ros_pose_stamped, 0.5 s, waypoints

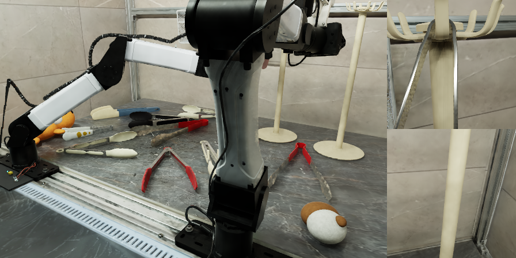R 436 -355 321, 93 -35 -12, -33 -93 12, 34. L 524 -182 328, 89 -36 26, -36 -93 -4, 4. Camera -374 -458 372, 80 49 -34, 53 -85 0
right_pose: {position: {x: 0.4361, y: -0.3554, z: 0.3209}, orientation: {x: 0.743, y: -0.087, z: 0.644, w: 0.158}}
right_gripper: {position: 0.0337}
left_pose: {position: {x: 0.5235, y: -0.1824, z: 0.3280}, orientation: {x: 0.593, y: -0.127, z: 0.784, w: 0.134}}
left_gripper: {position: 0.0044}

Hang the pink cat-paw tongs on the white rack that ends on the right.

right_pose: {position: {x: 0.4361, y: -0.3558, z: 0.3204}, orientation: {x: 0.745, y: -0.088, z: 0.642, w: 0.155}}
left_pose: {position: {x: 0.5228, y: -0.1836, z: 0.3218}, orientation: {x: 0.592, y: -0.108, z: 0.791, w: 0.114}}
left_gripper: {position: 0.0150}
